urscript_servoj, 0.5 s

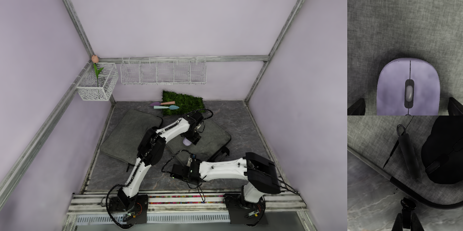R joints 77 99 58 -41 17 91, 131 -6 30, 32 6 -95, -27 -95 -15, 8. L joints -49 131 113 -59 -2 -3, 357 -46 56, 16 -14 -98, -66 -75 0, 87. Camera -119 72 875, 64 -1 -77, -2 -100 0
servoj([1.3461, 1.7270, 1.0205, -0.7103, 0.3031, 1.5875]) # right
rq_move(232) # right
servoj([-0.8556, 2.2784, 1.9668, -1.0222, -0.0289, -0.0574]) # left
rq_move(11) # left

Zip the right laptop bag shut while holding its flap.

servoj([1.3310, 1.7621, 1.0600, -0.6218, 0.3574, 1.5801]) # right
rq_move(255) # right
servoj([-0.8550, 2.3130, 1.9373, -1.0436, -0.0281, -0.0583]) # left
rq_move(9) # left
